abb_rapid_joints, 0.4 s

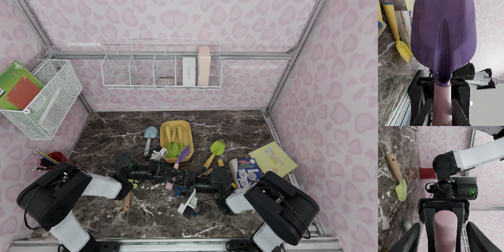R joints 38 95 19 75 -46 -90, 202 8 170, 10 100 -1, 2 1 100, 60. L joints -30 102 30 72 63 -89, 239 -4 173, -5 -100 0, -1 0 100, 22. Camera -45 -59 803, 64 -1 -77, -1 -100 0
T_ROB_R: MoveAbsJ [38.0,94.8,19.1,75.2,-45.8,-90.0], vmax, fine, tool0;
T_ROB_R: g_MoveTo 60.5;
T_ROB_L: MoveAbsJ [-29.6,102.3,30.1,72.4,62.9,-88.8], vmax, fine, tool0;
T_ROB_L: g_MoveTo 22.1;

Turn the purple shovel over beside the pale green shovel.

T_ROB_R: MoveAbsJ [25.8,76.3,12.8,49.0,-50.8,-90.7], vmax, fine, tool0;
T_ROB_R: g_MoveTo 54.5;
T_ROB_L: MoveAbsJ [-23.3,76.3,20.8,39.0,54.7,-81.6], vmax, fine, tool0;
T_ROB_L: g_MoveTo 0.0;
